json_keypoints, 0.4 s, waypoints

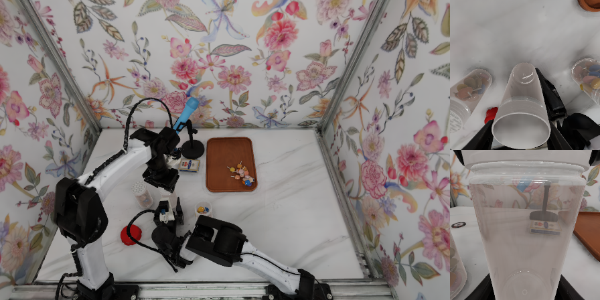R 321 140 52, 100 6 1, 6 -100 2, 54. L 320 143 154, -1 -1 -100, -37 -93 1, 55. Camera -131 -63 894, 64 -1 -76, -1 -100 0
{"right": {"points": [200.8, 132.4, 50.9, 318.3, 176.5, 51.8, 322.8, 103.1, 53.1]}, "left": {"points": [321.6, 143.8, 274.1, 306.4, 108.1, 154.5, 334.5, 177.8, 153.7]}}

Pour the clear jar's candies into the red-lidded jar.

{"right": {"points": [200.5, 132.7, 53.2, 318.0, 169.2, 54.6, 322.3, 114.8, 55.6]}, "left": {"points": [323.6, 143.6, 274.1, 301.1, 120.8, 154.6, 340.1, 165.9, 153.6]}}
